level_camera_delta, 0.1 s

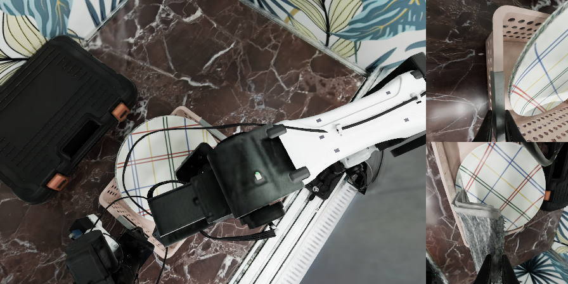R -24 516 88, -28 92 27, -70 -39 60, 11. L -169 671 -17, -2 87 50, 60 -39 70, 16. Camera 755, 0 96 27, 100 1 0

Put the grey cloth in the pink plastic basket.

R494502500500501502489 L504508492496499498493
